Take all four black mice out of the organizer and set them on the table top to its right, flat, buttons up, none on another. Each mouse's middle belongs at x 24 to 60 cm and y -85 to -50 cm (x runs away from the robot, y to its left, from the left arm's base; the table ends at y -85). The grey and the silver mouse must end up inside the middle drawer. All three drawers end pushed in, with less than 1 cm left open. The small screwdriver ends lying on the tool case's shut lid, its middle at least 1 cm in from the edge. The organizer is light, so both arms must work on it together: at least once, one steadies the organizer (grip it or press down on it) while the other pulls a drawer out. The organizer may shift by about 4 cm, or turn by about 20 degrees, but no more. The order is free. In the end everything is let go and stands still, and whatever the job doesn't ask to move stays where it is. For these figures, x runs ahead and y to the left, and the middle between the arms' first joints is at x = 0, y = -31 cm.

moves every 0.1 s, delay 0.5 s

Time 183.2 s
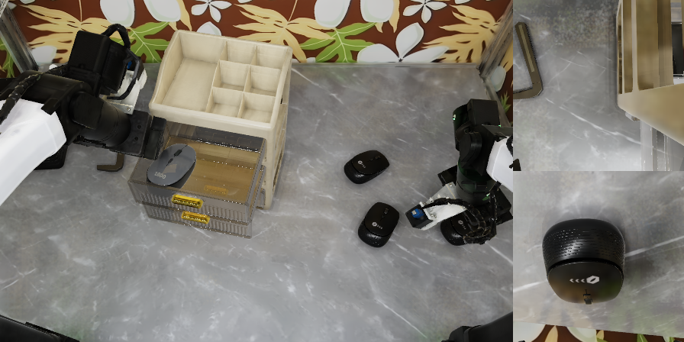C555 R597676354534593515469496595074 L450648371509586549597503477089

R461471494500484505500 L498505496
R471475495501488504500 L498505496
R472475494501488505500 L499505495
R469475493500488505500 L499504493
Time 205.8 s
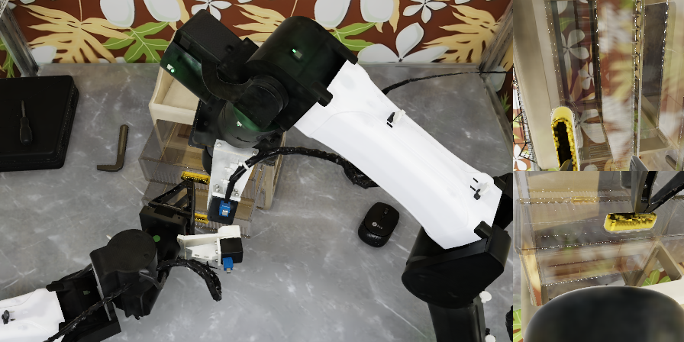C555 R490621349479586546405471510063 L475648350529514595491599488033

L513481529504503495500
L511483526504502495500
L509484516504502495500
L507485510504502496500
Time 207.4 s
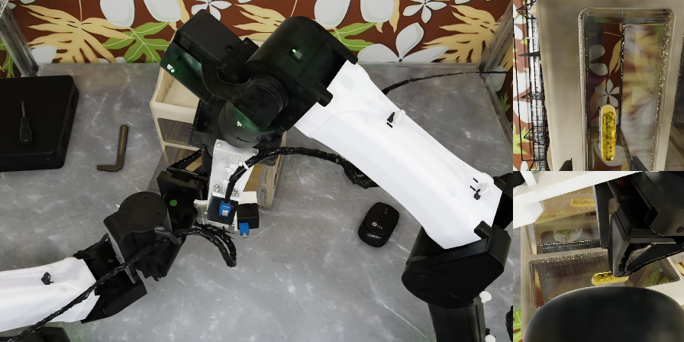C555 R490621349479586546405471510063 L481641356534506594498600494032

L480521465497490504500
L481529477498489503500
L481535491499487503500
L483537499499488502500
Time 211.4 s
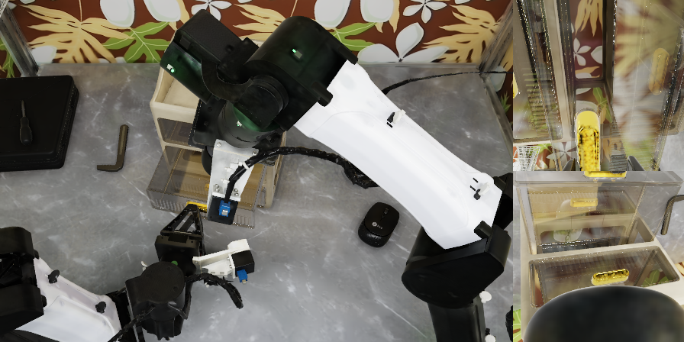C555 R490621349478586546405471510063 L475663345515510598497600491029

L505497501501502500490
L502498500501501500492
L501499500500501500493
L501499500500500499494
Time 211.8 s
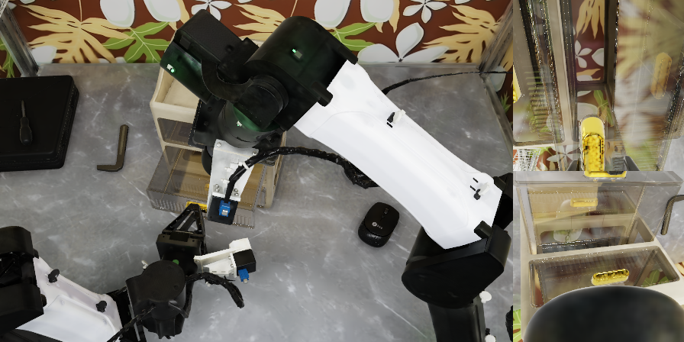C555 R490621349478586546405471510063 L476662346517509598497600491021

L501499500500500499495
L501499500500501499495
L501499500500500499505
hold
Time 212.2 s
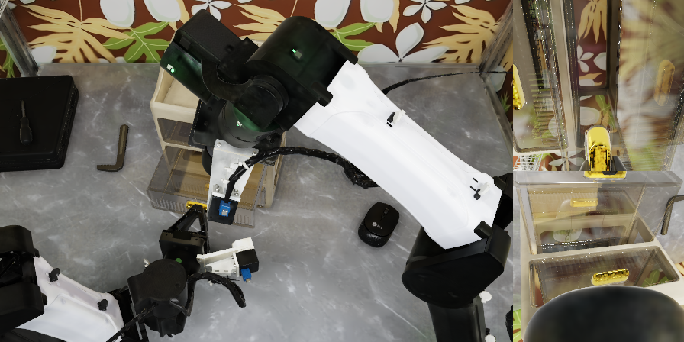C555 R490621349478586546405471510063 L476662346518509598496600491012

hold
hold
hold
hold
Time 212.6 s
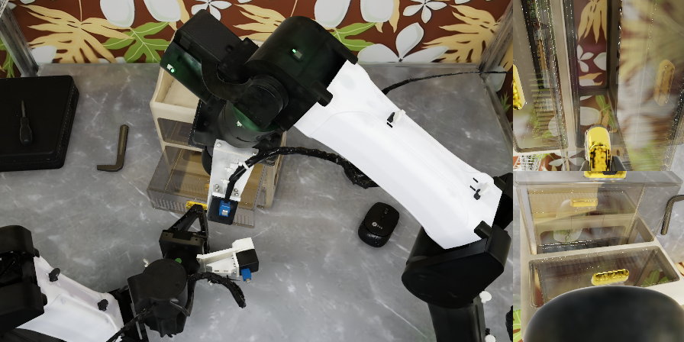C555 R490621349478586546405471510063 L476662346518509598496600491012

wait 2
L500499496
L499499491
L496499486
L494499481
L493499480
L492500482
L493499486
L494499488
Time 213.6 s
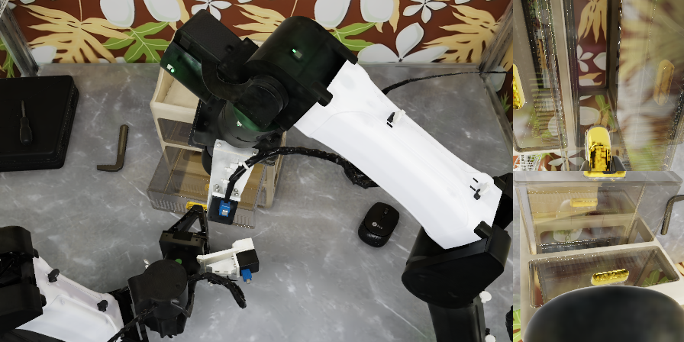C555 R490621349478586546405471510063 L477662345517509598497600491012

R489511501499500501500 L495499492
R478521503498501501500 L495499495
R474526504497501501500 L496499497
R469531505496502501500 L496499497501500500514
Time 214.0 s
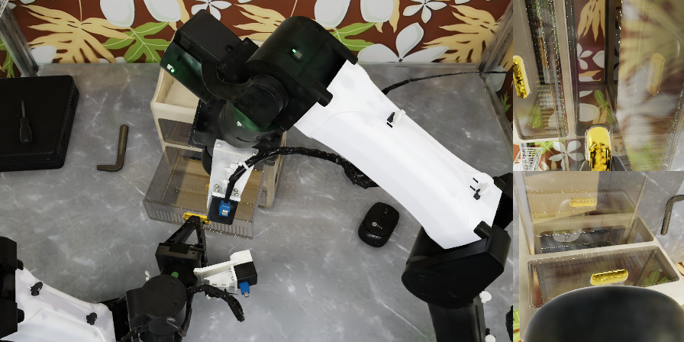C555 R490621349478586546405471510063 L476662339517509598497600491012

R467531504495502502500 L496499497501500500512
R470525501496502503500 L496499497501500500508
R470524503496502505500 L494503498
R471522504497502505500 L495505499
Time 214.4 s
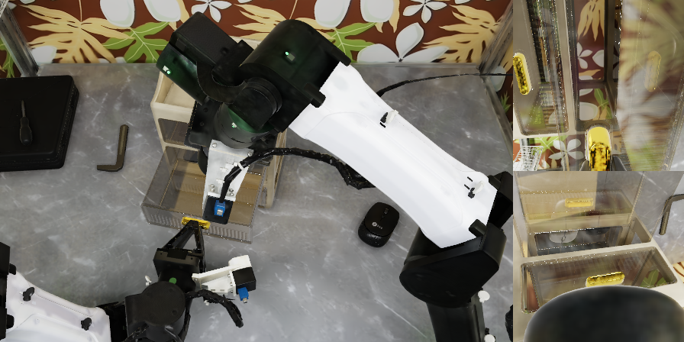C555 R485626351479587545405471511063 L475662338517509598497600491014

R472520505497501505500 L496504499
R479514503498501504500 L498503500
R488506499498500503500 L498502500
R495497496499500503500 L499503491
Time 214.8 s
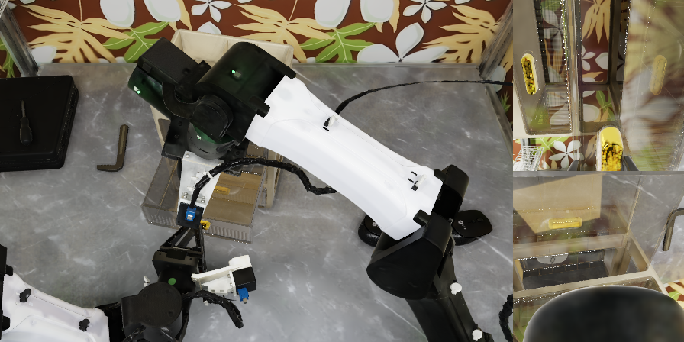C555 R478636353481589542405473514063 L476661338519508598499600492024

R497495496499500503500 L499503485
R497496496 L499504483
R498496496 L496505487
R498496496 L496507490500496501500
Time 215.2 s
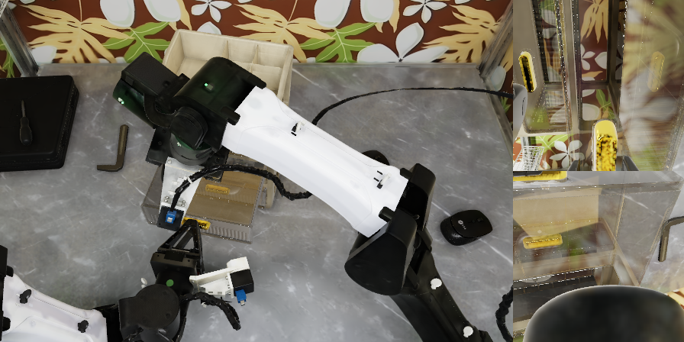C555 R472642356479589541405471515063 L475661337519508598498600492024

R499497497 L496508492500497501500
R499497497 L497509493500497501500
R500498497 L497506494
R500497498 L499505494499497498500
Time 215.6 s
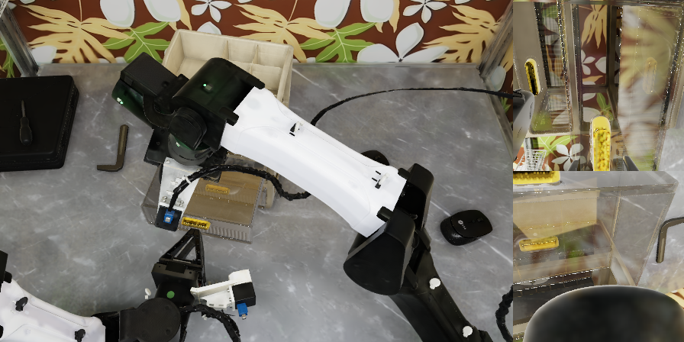C555 R471642356478589540406470515063 L476661332521508597497600493024

R501498499 L499504494499497498500
R501498500 L499504496
R501498500
R501498500 L500499500500498498500
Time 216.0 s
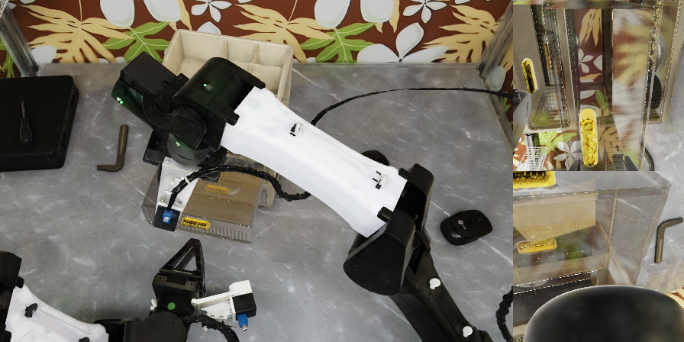C555 R471641355477589540406469516063 L476663329520508598495600493024

R501498500 L502498501
R501498500 L502498501
R501498500 L502498500
R501498500
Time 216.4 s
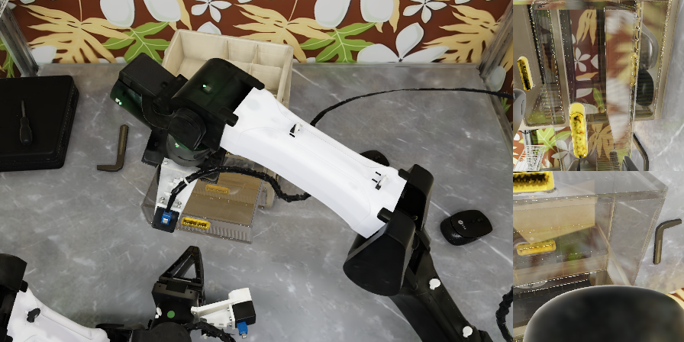C555 R470641355477589540406469515063 L476665327519509598495600492024

R501498500
R501498500
hold
hold
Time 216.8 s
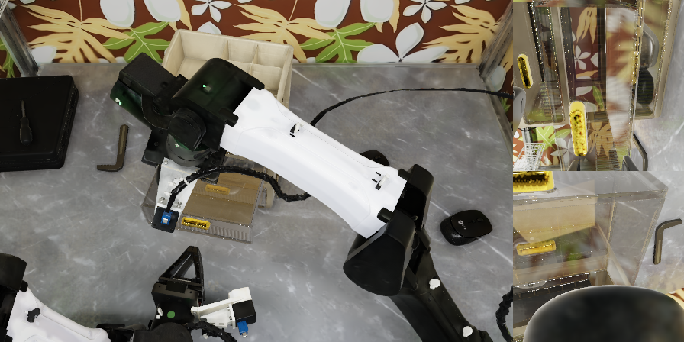C555 R470641355477589540406469515063 L476664328518508598497600492024

hold
R502510502505501493500
R503521503509502486500
R504531508508501486500
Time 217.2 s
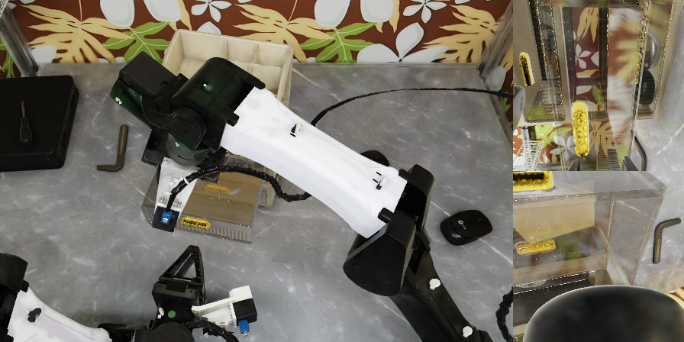C555 R471641355477589540406469515063 L476665328518508598497600492024

R506541514505501488500
R505547516502501491500
R501535515503501497500
R495523514505501501500
R492518512505500502500
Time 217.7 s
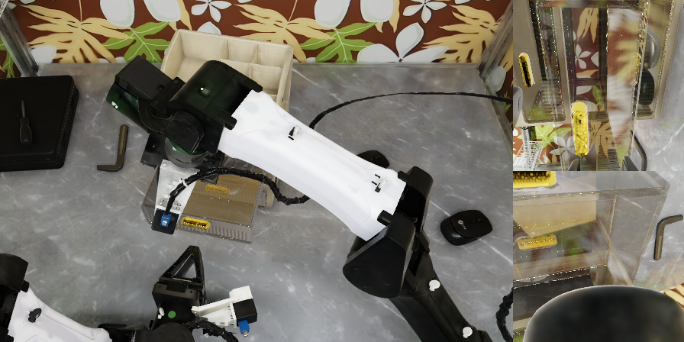C555 R470642354481588544405472514063 L476665327518508598497600492024

R494517510504500500500
R496524509
R498529507501500497500
R500531505500500496500
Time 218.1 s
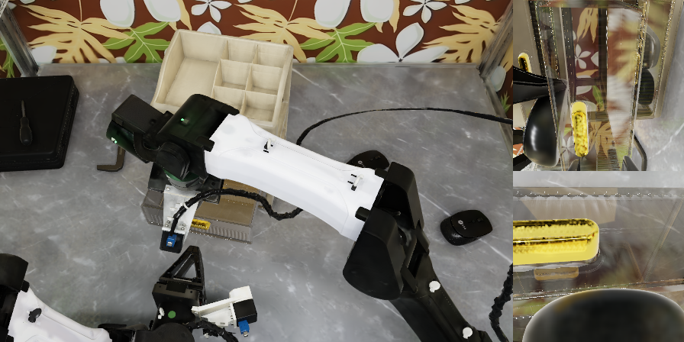C555 R471656356488589544403479515063 L476665327518508598497600492024

R500531502499499495500
R498526502499499497500
R497525503499499497500
R498526502499499497500
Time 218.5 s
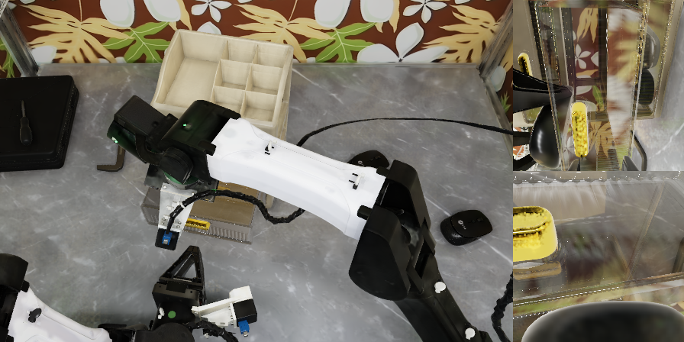C555 R469657358485587548404475515062 L476665327518508598497600492024

R498526502499499496500
R498528501499499496500
R498526502499499496500
R499527501498499496500
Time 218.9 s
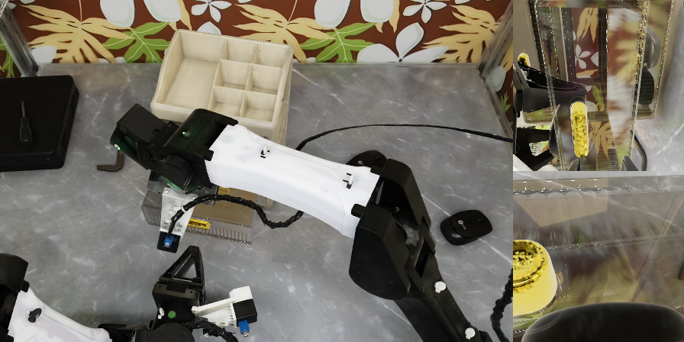C555 R469661358486587548404476515062 L476665327518508598497600492024

R500526501498499495500
R500526500498499495500
R501526500498499495500
R501525500498499495500
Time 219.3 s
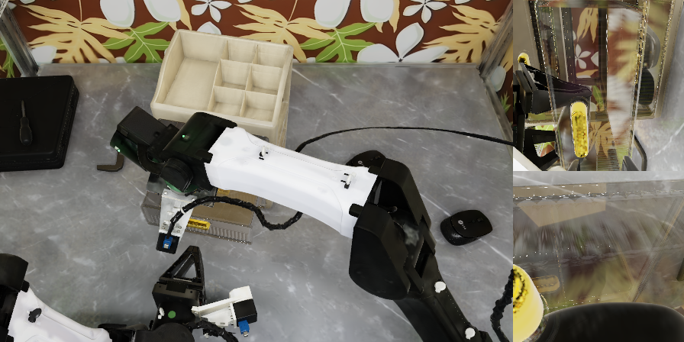C555 R469662359485587548404475515062 L476665327518508598497600492024

R501525500498499495500
R501521500498499495500
R501513500499500497500
R501504501
hold
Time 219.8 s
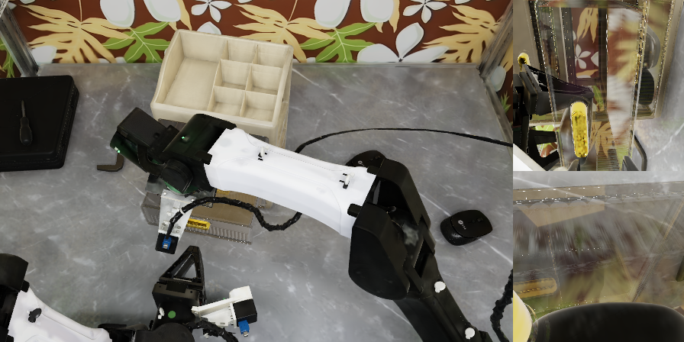C555 R468663359485587548404475515062 L476665327518508598497600492024

hold
R501499500500500500514
R501499500500500500508
hold
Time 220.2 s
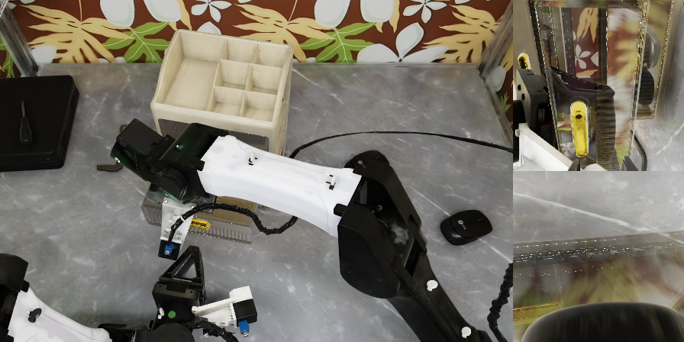C555 R468669359488588546403479515062 L476665327518508598497600492024

R502500499
R502500499
R502500499
R502500499
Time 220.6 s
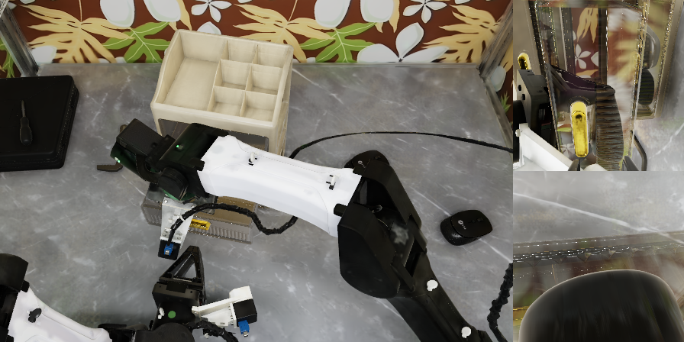C555 R468669359488587547403479515073 L476665327518508598497600492024

R502500499
hold
R502496498
R503492498
R505483497
R507475496
R509460495
R509446495
R508451495502500503500
R511450493500499505500 L498497507500499500509
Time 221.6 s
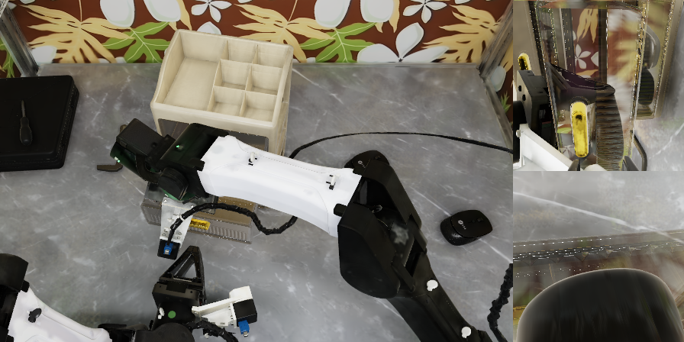C555 R468669359488588547403480515070 L476665327518508598497600492024

R512450492498498508500 L497494513499499500509
R511444491497498510500 L496491518498500500505
R507449493498498510500 L498490515
R507447493498498511504 L503494514
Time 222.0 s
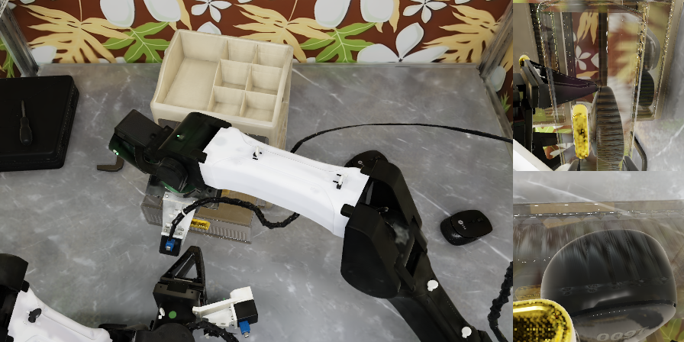C555 R471659357489588546403481515070 L476664327519508598496600492026

R509450491496498511500 L507499515499503502500
R511447489495497512500 L508500519
R510453491497497510500 L508497515500503499500
R507466493498498508500 L512494523501503497500
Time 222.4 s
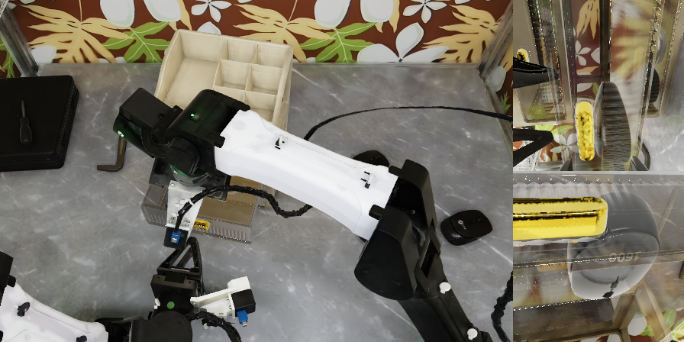C555 R474649355484589542404476514070 L474662332516509598498600491033

R504479494499498505500 L514493532501503496500
R501488496500499503500 L513492528501503496500
R499488498501499503500 L514491530501504495500
R498487499502499504500 L516491533501505495500
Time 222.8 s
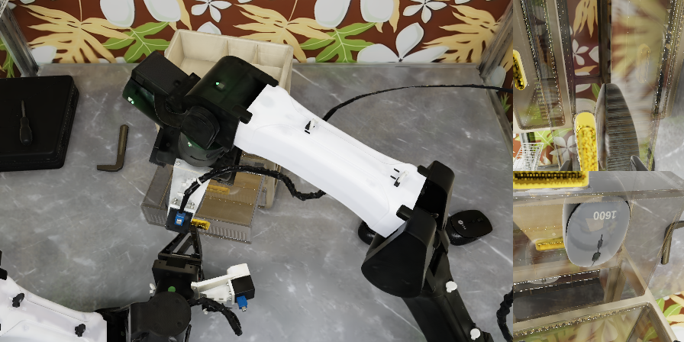C555 R476637354476589538406469515074 L475663337515511598493599490033

R498486500502499504500 L514493532501504496500
R498488501502500504500 L515493533502504496500
R498489501502500504500 L516493535502505497500
R499493500 L513493528502504497500
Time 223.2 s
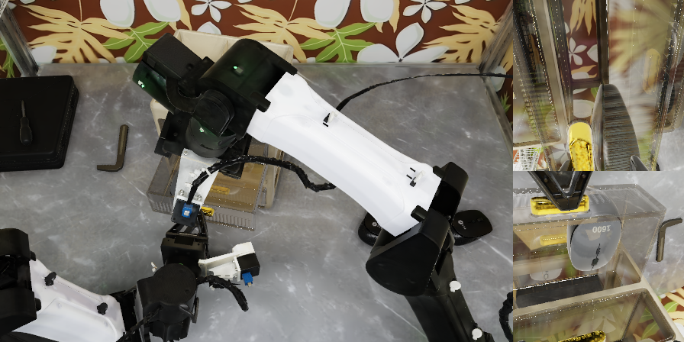C555 R478635352476590536406468515074 L477663347514512598493599489033

R499496500 L512492524502504497500
L511493521502504497500
L510494522502503497500
R500504501 L509494520502503497500
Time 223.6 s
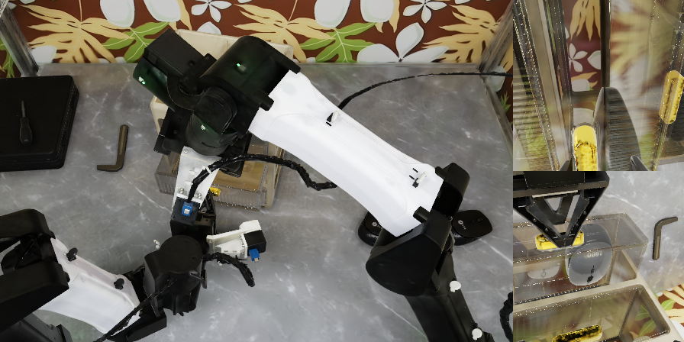C555 R477633352474589537407466514074 L479664357514513598494599488033

R500504500 L506494512502503497500
R500502500 L505494506502503497500
L503494503502502498500
L503494503502502498500
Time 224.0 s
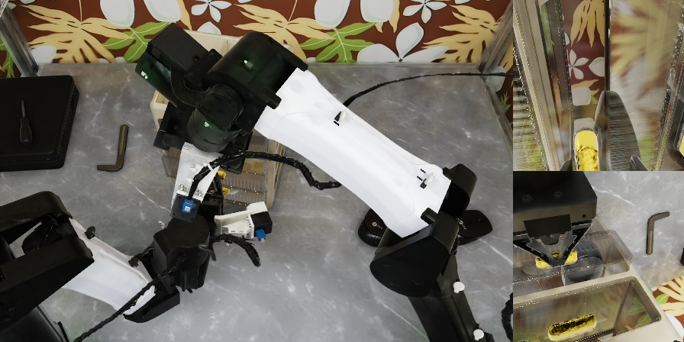C555 R477631352471588538408464514074 L482663364515512598494599488033

L499494489502501498500
L495495474502501497500
L492497469
L492506468501496497500
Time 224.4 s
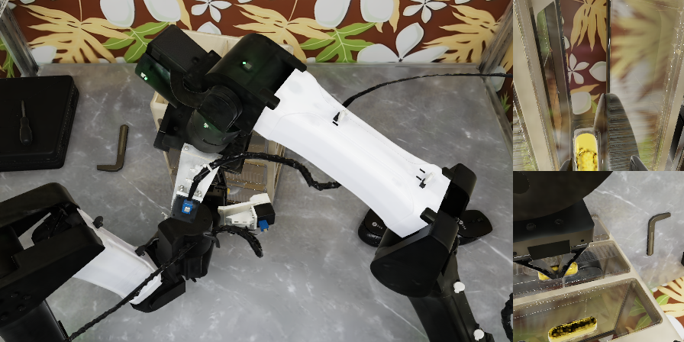C555 R477631352472588538408464514074 L483663367516513598495599488033

L491512476501491496500
L491517480500490496500
L488520485499489497495
L488516490500489496495
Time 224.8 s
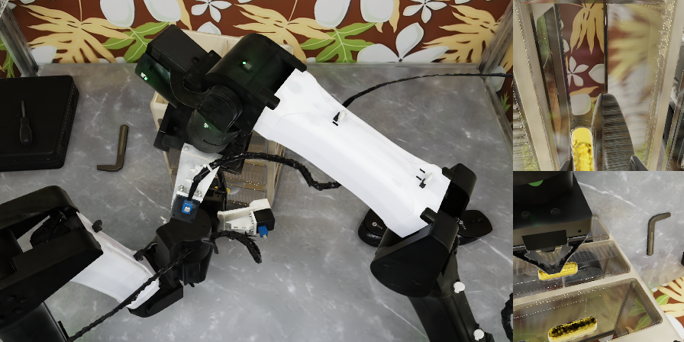C555 R477631352472588538408464514074 L483665361520513597493599488033

L490513492501490496495
L491511493501491496500
L493506494501493495500
R500502500 L495504495501494495500
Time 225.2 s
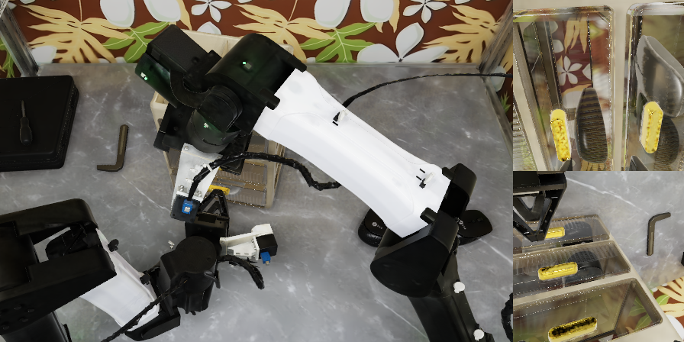C555 R477631352472588538408464514074 L483670354515514598493599487031

R500502500 L496504496501494495500
R500502501 L497506496501494496500
R500502500 L497506496501495496500
R499502500 L496503497501496496500
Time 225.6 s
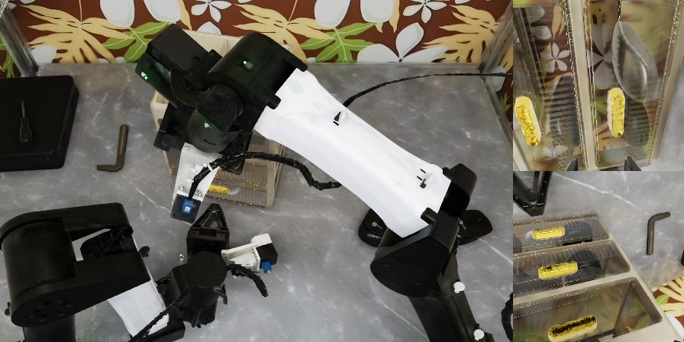C555 R477631352472588538408464514074 L482675352508515599493599486027

R499502500 L496500498501496496500
R500502501 L497498498501497496500
R500502501 L498498498501498497500
R499502500 L498499498
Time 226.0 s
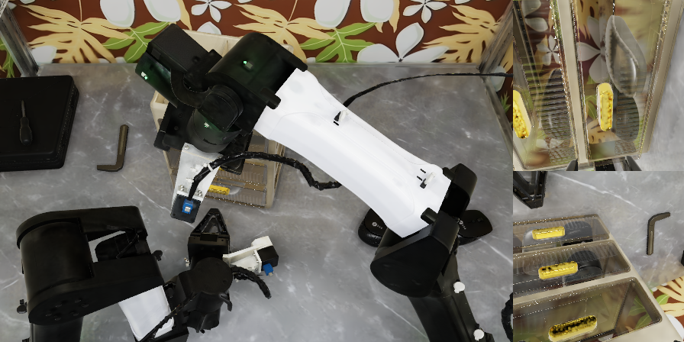C555 R477631352472588538408464514074 L482677351505514599494599486027

R499502500 L497499499
R499502500 L498499499
L498500499
L498501499
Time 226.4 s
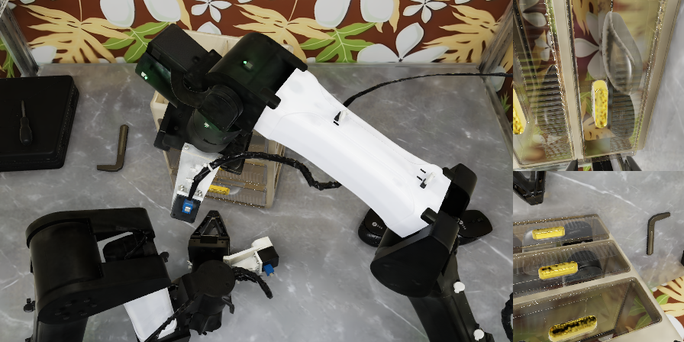C555 R477631352472588538408464514074 L481678351504514599496599486027

hold
L499502499
L499501499
hold
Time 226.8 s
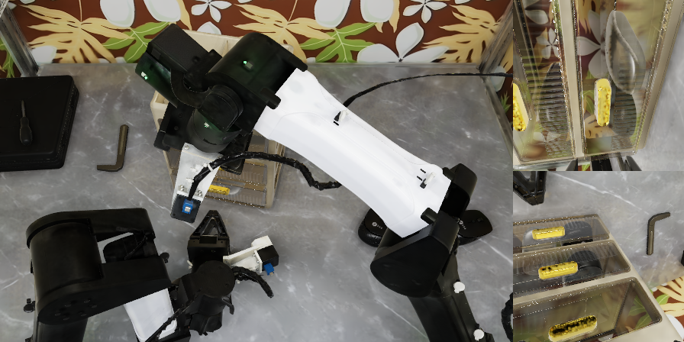C555 R477631352472588538408464514074 L481677350503513599498599487027

hold
hold
hold
hold
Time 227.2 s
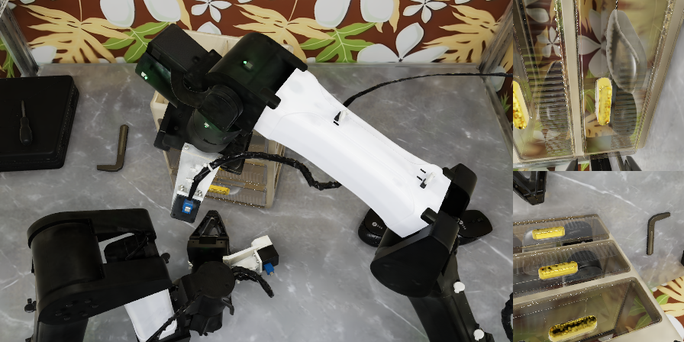C555 R477631352472588538408464514074 L481677350503513599498599487027

hold
R515506498495501497500
R529511496490502495500
R533511493488501495500
R542502491487502496500 L500502509
R544494486487501498500 L500504518
R540492484489500499500 L501505521
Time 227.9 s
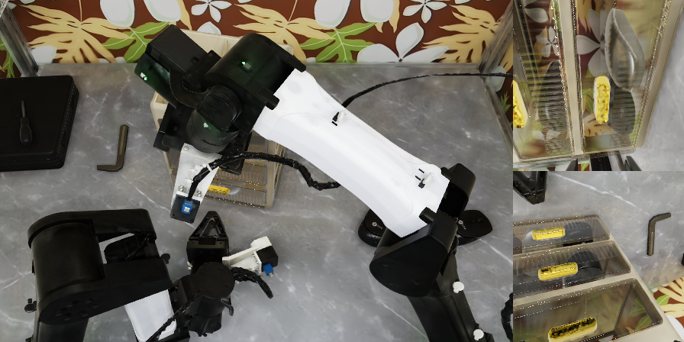C555 R478634352474590535407467515074 L481677350503513599498599487027

R527491485492499500500 L503505528
R514490488496499501500 L506504531
R506489490 L509502530501503498500
R505489490 L510499526501503499500
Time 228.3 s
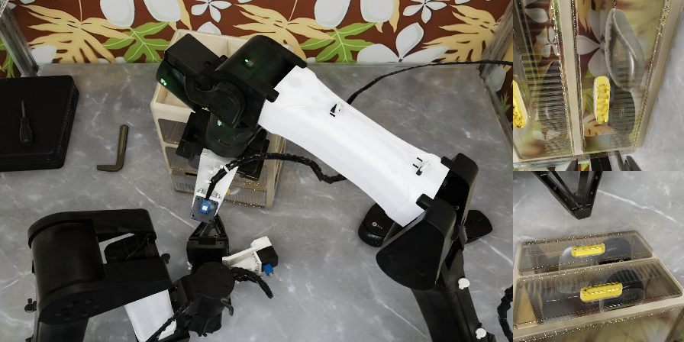C555 R488641353481595525406476522074 L480678351502514599497599486027

R506489490 L512497520501504499500
R506489491 L510498517501503500500
R505489492 L507500513
R503491494 L505502510
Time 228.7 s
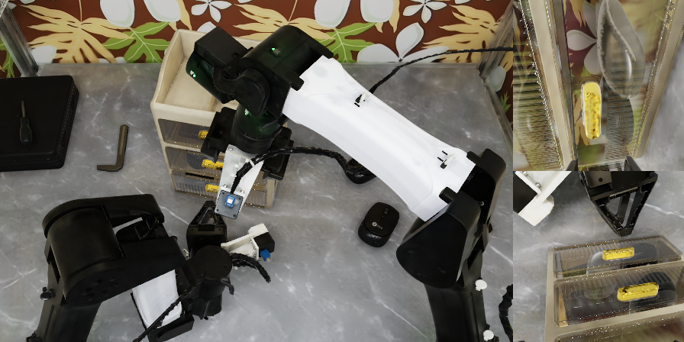C555 R493641352483597519406478525074 L479681360499514599497599486027

R501495497 L504502507
R499498499 L504502506
L503502505499502501495
R498499501 L503502505499501501495
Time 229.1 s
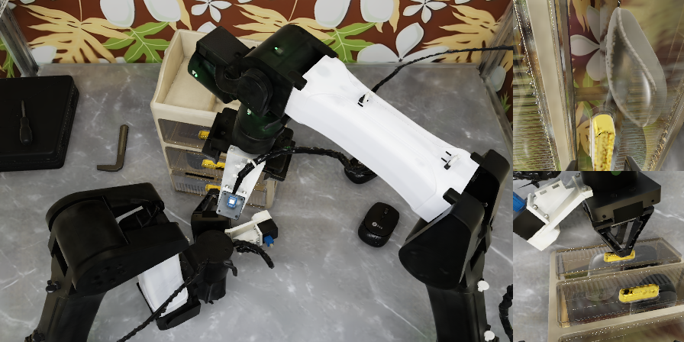C555 R495639351482597519406478525074 L481679364501513599499599487027

R498499501 L502502504499501501490
R498499501 L502501503500501501490
R499499502 L500501501500501500491
L500499501501500499493
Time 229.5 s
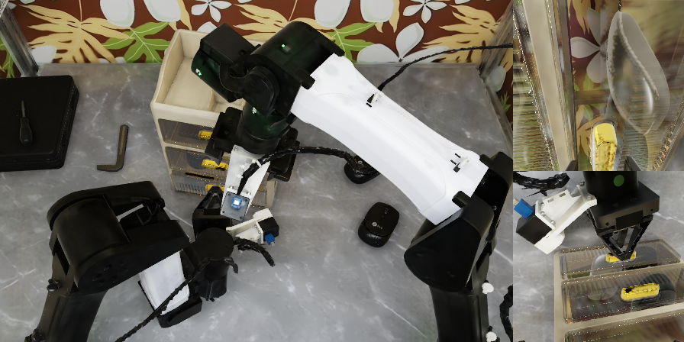C555 R495638350482597518406478525074 L482679365502513599499599487024

L500499500500500499494
L500499500500500499495
L500499500500500499495
L500499500500500499505
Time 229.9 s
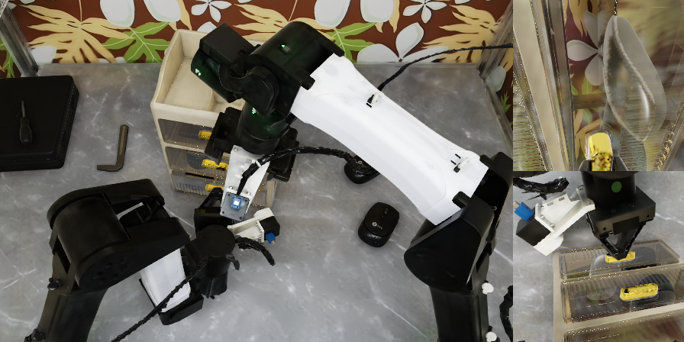C555 R495638350482597518406477524074 L482680366502514599497599486013

hold
hold
hold
hold
hold
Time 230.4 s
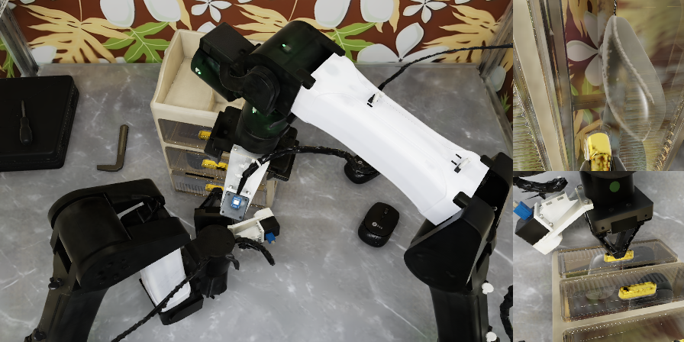C555 R495638350481597518406477524074 L482680366502514599497599486012

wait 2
L499499495
L498499490
L495499477
L491500466
L489500456
L488500454
L490499466
L490499468
L491499467
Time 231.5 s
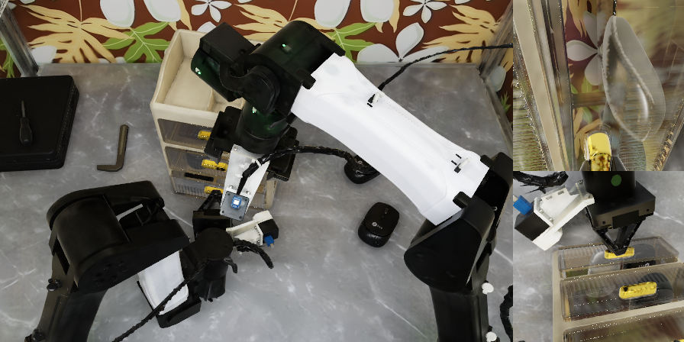C555 R495638350481597518406477524074 L481680361503514599497599486012

L490499466
L490499469
L492499476
L493499480
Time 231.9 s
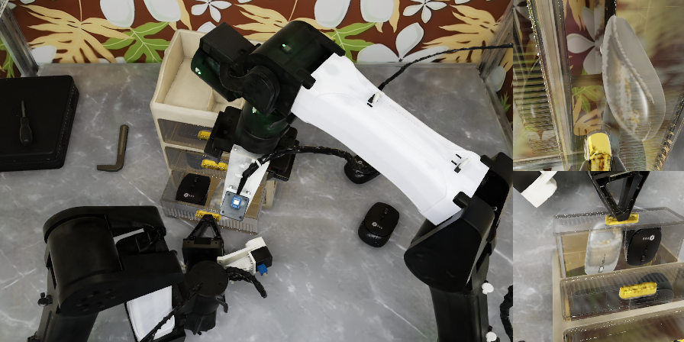C555 R495638350481597518406477524074 L478680350503514599497599486012

R490512502498499499500 L495499487
R480523505497499498500 L496499492
R478526506497500497500 L497499495
R473530506497499497500 L498499496501499500514
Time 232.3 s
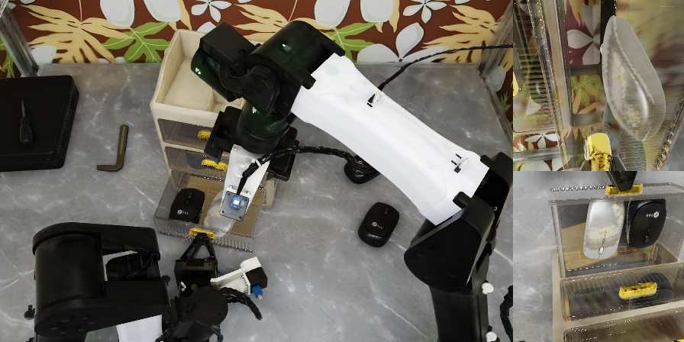C555 R495638350481597518406477524074 L476680340503514599497599486012

R471529505497499498500 L498499497501499500514
R474521504 L498499497501499500510
R473525504497501500500 L497498498
R472528503497501500500 L496498499
